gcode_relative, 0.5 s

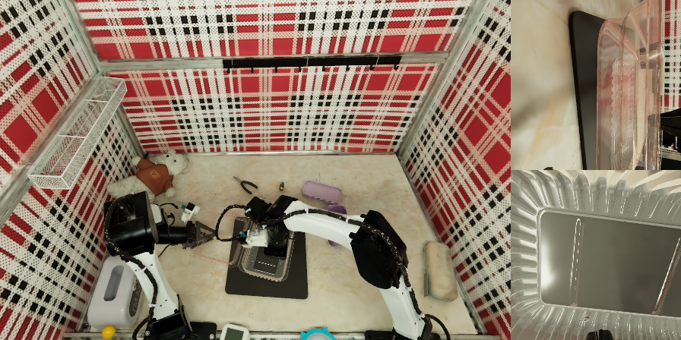R 235 43 61, -1 3 -100, 99 -10 -1, 3. L 295 261 49, 21 -90 -39, -9 -41 91, 47. Camera -148 64 899, 66 5 -75, 5 -100 -3

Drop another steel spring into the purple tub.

T1 G91 G1 X0.4 Y0.1 Z-0.1 A-0.1 B0.0 C-0.2 S0.7
T2 G91 G1 X0.0 Y0.0 Z0.0 A0.0 B0.0 C0.0 S47.9
